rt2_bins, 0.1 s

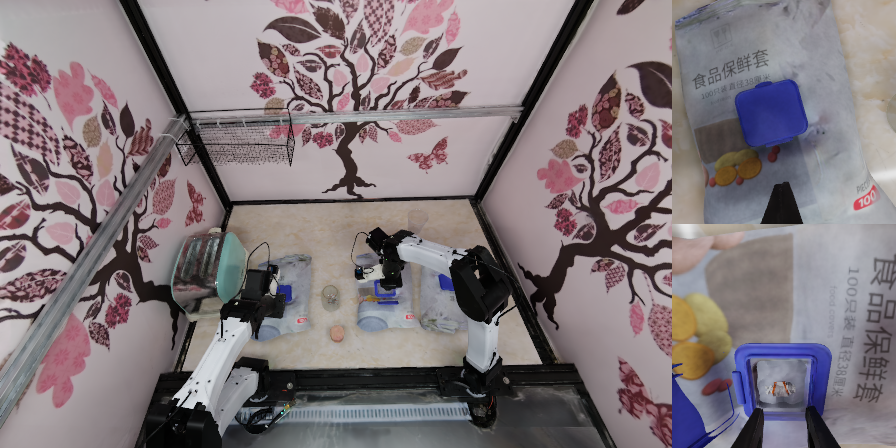R 295 -98 54, 0 0 -100, 100 -3 0, 29. L 222 272 102, 49 -7 -87, -15 -99 0, 0. Camera -139 61 914, 64 1 -77, -2 -100 -3

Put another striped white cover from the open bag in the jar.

0 128 128 128 128 128 128 178 128 128 128 128 128 128 255
